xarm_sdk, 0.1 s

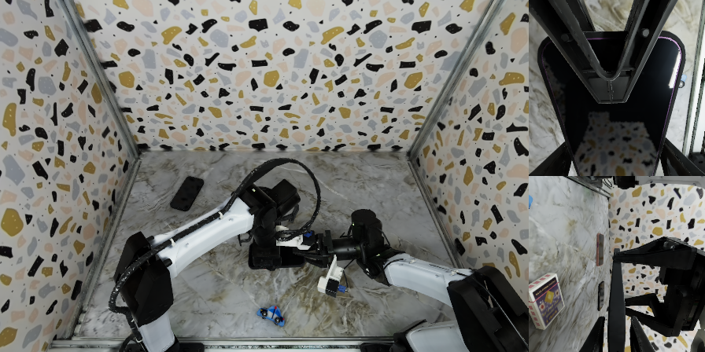R 215 -40 169, 0 98 -19, 0 19 98, 23. L 216 31 165, 0 -19 -98, -100 3 -1, 74. Camera -138 62 889, 65 -1 -76, 0 -100 1
right.set_servo_cartesian([214.6, -39.6, 169.3, 100.9, 0.0, -179.9])
right.set_gripper_position(212)
left.set_servo_cartesian([216.2, 30.5, 165.3, -179.5, -10.8, -92.0])
left.set_gripper_position(677)

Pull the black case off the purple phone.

right.set_servo_cartesian([214.1, -60.9, 171.4, 101.2, -0.4, -180.2])
right.set_gripper_position(222)
left.set_servo_cartesian([216.2, 30.5, 165.3, -179.5, -10.9, -92.1])
left.set_gripper_position(592)
